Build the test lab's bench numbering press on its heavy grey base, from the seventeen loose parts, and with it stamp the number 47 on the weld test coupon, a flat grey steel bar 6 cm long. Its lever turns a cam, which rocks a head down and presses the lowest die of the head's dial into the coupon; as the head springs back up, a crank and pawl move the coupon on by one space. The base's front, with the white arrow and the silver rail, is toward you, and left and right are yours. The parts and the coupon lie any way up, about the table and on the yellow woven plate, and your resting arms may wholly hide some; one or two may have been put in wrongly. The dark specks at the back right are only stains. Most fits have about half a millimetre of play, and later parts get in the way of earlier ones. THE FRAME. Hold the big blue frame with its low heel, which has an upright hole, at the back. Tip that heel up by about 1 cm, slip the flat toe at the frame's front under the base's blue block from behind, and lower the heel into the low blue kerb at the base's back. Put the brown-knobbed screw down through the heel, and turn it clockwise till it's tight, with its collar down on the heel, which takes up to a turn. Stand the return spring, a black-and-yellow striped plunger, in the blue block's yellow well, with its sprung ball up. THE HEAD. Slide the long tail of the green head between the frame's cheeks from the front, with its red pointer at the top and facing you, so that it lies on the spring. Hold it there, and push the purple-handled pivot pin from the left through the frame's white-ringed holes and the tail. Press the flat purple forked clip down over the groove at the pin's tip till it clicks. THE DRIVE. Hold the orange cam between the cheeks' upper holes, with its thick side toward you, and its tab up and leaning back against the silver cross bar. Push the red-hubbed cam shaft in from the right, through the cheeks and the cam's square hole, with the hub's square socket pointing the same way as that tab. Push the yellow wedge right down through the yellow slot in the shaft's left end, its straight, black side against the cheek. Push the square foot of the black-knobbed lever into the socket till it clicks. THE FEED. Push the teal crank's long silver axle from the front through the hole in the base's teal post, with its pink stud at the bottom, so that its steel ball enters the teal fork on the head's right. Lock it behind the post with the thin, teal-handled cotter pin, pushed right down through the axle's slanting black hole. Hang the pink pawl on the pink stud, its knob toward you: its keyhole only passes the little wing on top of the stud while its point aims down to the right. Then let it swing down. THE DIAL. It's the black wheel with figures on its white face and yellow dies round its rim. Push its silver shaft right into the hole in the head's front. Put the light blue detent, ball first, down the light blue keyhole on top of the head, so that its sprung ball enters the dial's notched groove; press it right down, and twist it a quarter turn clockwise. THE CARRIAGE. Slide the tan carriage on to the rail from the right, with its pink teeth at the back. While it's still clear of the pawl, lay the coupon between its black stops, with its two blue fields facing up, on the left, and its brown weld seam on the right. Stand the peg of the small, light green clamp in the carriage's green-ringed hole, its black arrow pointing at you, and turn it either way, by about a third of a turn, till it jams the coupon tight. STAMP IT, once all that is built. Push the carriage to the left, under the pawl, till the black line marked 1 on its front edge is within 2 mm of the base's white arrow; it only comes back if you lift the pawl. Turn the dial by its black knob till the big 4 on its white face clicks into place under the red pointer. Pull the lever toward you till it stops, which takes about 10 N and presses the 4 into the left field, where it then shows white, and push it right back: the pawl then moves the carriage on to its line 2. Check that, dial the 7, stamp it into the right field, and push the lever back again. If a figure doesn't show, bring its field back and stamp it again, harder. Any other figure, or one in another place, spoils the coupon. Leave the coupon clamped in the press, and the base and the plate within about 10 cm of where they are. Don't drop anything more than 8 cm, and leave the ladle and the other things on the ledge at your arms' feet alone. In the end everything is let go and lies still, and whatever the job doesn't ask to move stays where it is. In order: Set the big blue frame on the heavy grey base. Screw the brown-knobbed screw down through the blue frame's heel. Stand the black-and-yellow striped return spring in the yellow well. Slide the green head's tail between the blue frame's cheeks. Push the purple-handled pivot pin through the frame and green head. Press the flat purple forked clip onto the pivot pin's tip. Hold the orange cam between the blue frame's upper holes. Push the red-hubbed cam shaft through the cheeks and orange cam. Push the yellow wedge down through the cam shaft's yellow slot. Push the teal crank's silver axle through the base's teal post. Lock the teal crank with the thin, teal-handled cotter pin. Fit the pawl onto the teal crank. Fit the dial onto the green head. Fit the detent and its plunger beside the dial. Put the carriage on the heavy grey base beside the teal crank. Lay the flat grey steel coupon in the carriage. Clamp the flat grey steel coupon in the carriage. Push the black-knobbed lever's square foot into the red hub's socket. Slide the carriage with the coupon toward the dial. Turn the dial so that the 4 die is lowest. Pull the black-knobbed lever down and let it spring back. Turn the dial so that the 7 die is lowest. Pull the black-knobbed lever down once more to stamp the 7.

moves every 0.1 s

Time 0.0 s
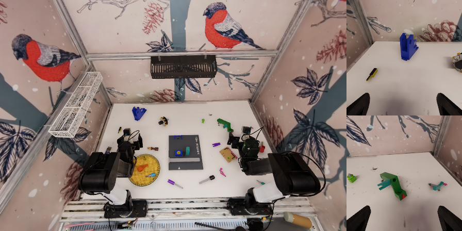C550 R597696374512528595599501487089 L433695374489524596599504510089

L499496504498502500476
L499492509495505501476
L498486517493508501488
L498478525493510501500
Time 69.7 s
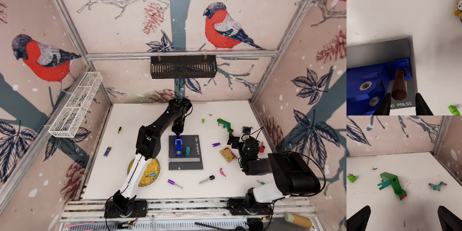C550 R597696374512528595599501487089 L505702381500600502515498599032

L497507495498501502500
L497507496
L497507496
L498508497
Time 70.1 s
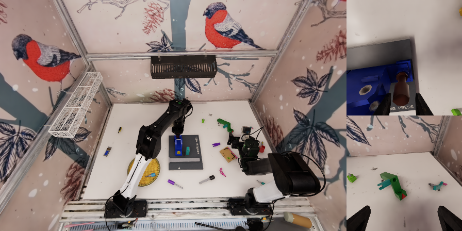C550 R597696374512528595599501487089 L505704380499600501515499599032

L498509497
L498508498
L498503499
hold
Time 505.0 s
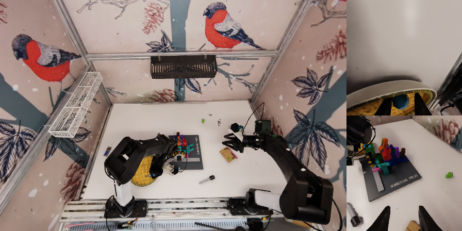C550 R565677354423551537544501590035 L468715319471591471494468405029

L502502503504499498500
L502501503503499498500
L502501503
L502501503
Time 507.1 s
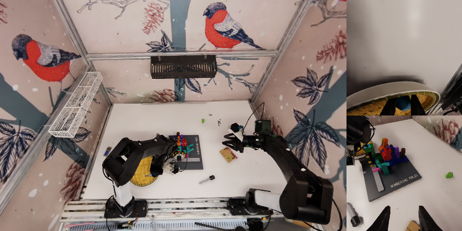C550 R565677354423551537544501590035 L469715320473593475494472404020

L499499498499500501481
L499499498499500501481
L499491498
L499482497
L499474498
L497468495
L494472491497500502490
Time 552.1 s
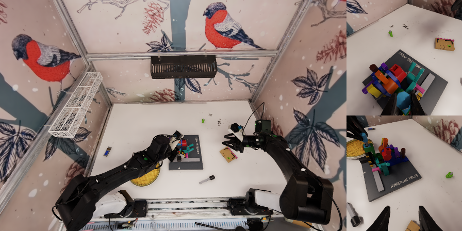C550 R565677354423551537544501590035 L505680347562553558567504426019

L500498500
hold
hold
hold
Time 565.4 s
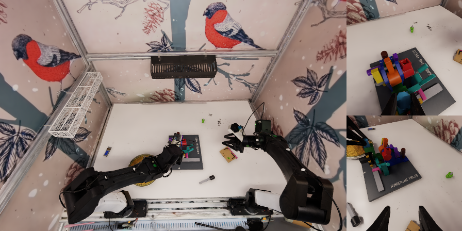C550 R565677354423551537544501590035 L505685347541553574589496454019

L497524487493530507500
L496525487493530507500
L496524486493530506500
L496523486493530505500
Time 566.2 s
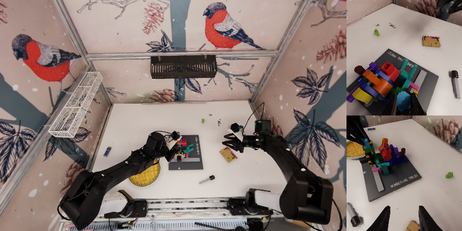C550 R565677354423551537544501590035 L506684346576550541551494414019

L498514490497528502500
L498512491497527502500
L497510492498527502500
L498509492499527502500
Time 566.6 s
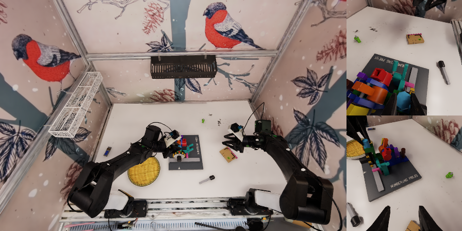C550 R565677354423551537544501590035 L506684346586548519526492404019

L498508493500527501500
L498506493500527500500
L498505494501527500500
L498504494502527500500
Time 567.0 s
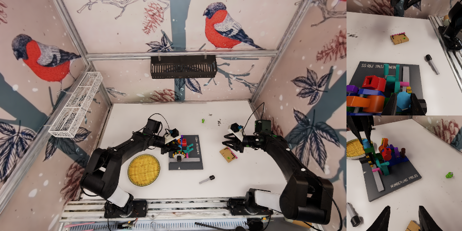C550 R565677354423551537544501590035 L507684346589546495499491400019

L497504495503527499500
L497503495504527499500
L497503495504519499500
L497503496505512500500
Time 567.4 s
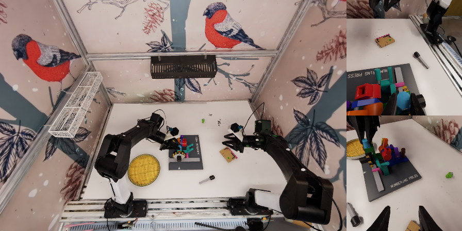C550 R565677354423551537544501590035 L507684345587543475477490403019

L497503497506506501500
L497503499504503501500
L498503500502502502500
L498503500
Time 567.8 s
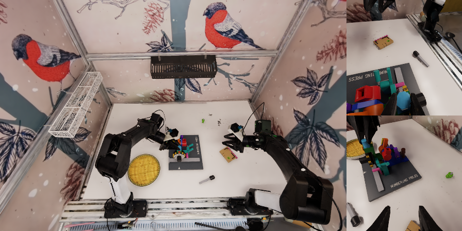C550 R565677354423551537544501590035 L506684345586543473473495404019

L498503500
L498503500
L498503500
L498503501
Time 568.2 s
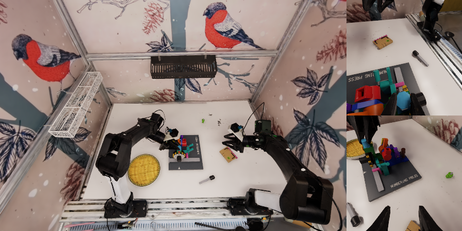C550 R565677354423551537544501590035 L506684345586543473472495404019

L499503501
L499503500
L499503501
L499503500
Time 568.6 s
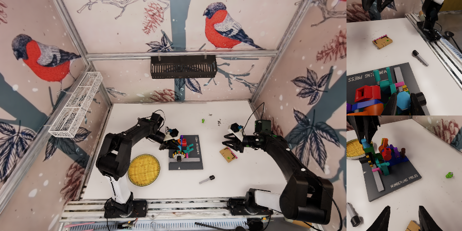C550 R565677354423551537544501590035 L506684345586543473472495404019

R506510497498507498540 L499502500500499501490
R513520494496514496540 L500501500
R520532491495519495535 L500501500500500500525
R526536493495521494515 L500501500500500500525
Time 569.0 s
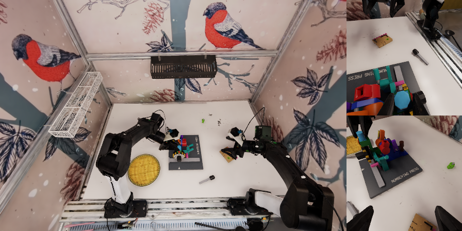C550 R567684350428555542553504585085 L506686345585545473472494404033

R526532498496519494508 L501499500499500499517
R527532499497518493500 L498491502500500497500
R528533498498518493500 L494489503500499497500
R529535496498518493500 L491487504500499497500
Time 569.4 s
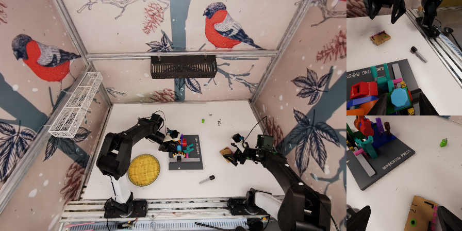C550 R574695346438561550567506574088 L505686344584547471471494405042

R529536495497518493500 L488484506500499496500
R530535496498519492500 L487482508500499496500
R527530498499517493500 L489480508501500495500
R526527499499518492500 L481478511502494495500
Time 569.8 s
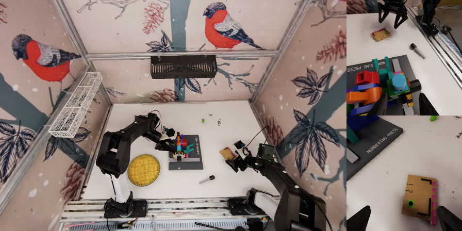C550 R581707342450567555578507562088 L500685346583548472472492404042

R525524500498520492500 L471478513502487496500
R522518501499518493500 L473479512503486496500
R517510504500513494500 L470475510504484496500
R513503507502508496500 L469472510506483496500
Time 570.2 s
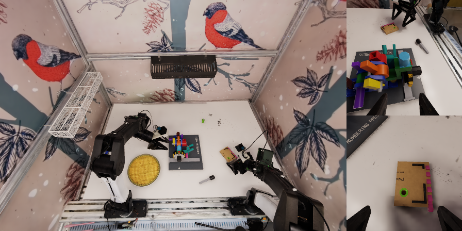C550 R585712341461570559586505551088 L489684349585550483485491402042

R510500506502505496500 L476475509506485496500
R507501504501504497500 L471477510506483496500
R506501503501504498500 L469478510506481497500
R506501503501503498500 L476480508505485496500
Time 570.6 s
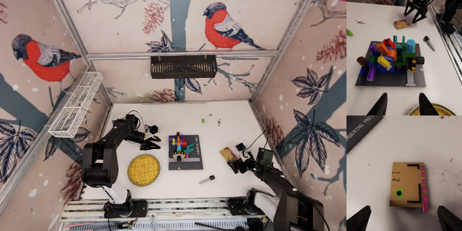C550 R586712342463571560587503549088 L480683350586551496500492400042

R504501502 L473479508506483497500
R503500501 L472480507507482497500
L478482504506485497500
L477481505507485497500
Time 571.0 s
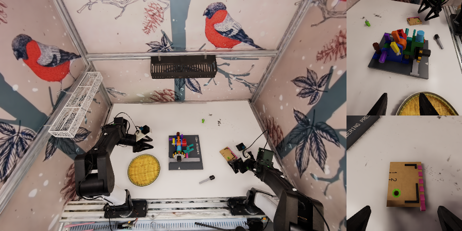C550 R587712342465571561588502548088 L469681350584554511518492402042

L480482505507486497500
L479484504506486497500
L485483505507489497500
L488483505507491497500
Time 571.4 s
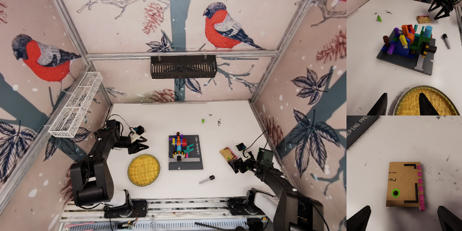C550 R587712342465571562588502548088 L462681350581555522530493405042

L490484504507491496500
L489484504507491496500
L491484504508492497500
L492483505508493497500
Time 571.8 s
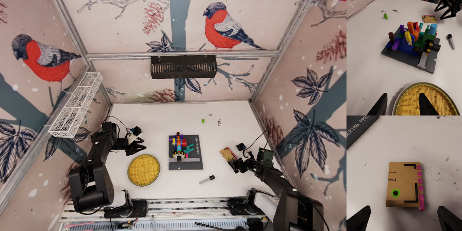C550 R587712342465571562588502548088 L459681349578555528538493408042

L493484504508493497500
L492484505507493497500
L494484505507494497500
L496484506508496497500
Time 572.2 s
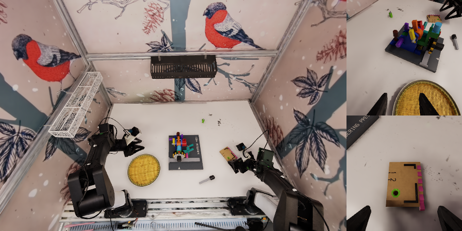C550 R587712342465571562588502548088 L456681349576556533543494410042

L499484505508498497500
L501484505508498496500
L501484505508499496500
L501484505508499496500
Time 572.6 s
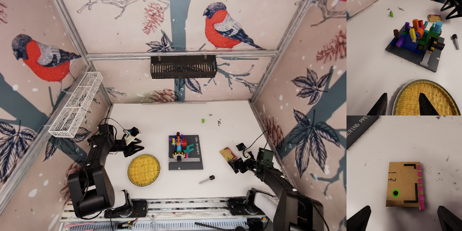C550 R587712342465571562588502548088 L455681348576556533544494410042

L501483506508499496500
L502484505507499496500
L503487504505500496500
L503491503503500496500
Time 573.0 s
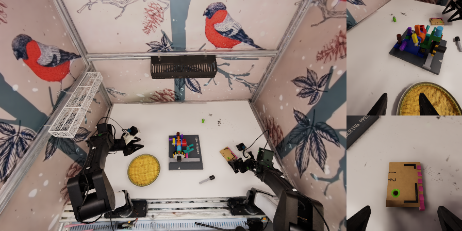C550 R587712342465571562588502548088 L455678350576553537545499411042

L502496502501500497500
L501498501
hold
hold
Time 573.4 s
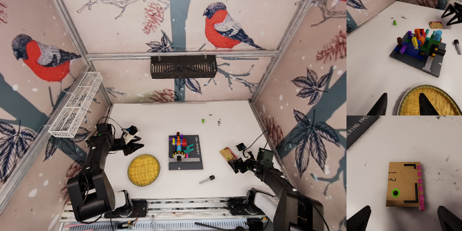C550 R587712342465571562588502548088 L456677350577551538545499411042

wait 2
R498503502
R497506505
R497508508
R497509510501501499500
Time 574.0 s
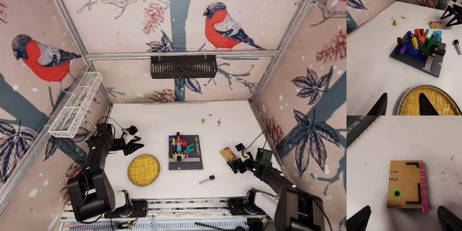C550 R586714342464571560587503548088 L456677350577551538545499411042

R498507512503501498500
R499506514503502497500
R501505514503502498500
R502504514503503498500
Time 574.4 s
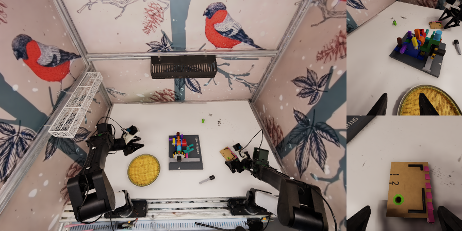C550 R585717344464571560587503549088 L456677350577551538545499411042

R502504513503503498500
R500504512503502498500
R500504512503502498500
R501504512503502498500
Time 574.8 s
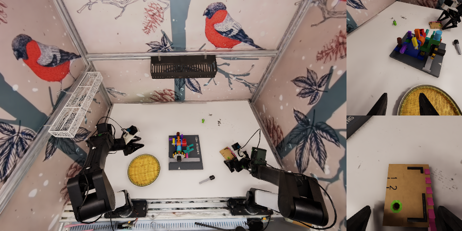C550 R584719346464571560587503549088 L456677350577551538545499411042

R501504512502502498500
R500504512502502499500
R500503511502503499500
R501502508501503499500
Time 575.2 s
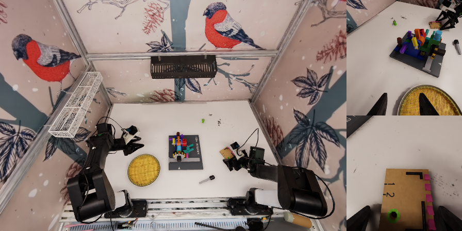C550 R583720349464570562587501550088 L456677350577551538545499411042

R502502505500503499500
R503502503
R502502503
R502502503
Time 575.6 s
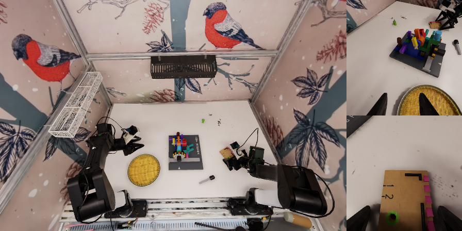C550 R583720349465570562587501549088 L456677350577551538545498411042

R502502502
R502502501
R502502500
R501502499
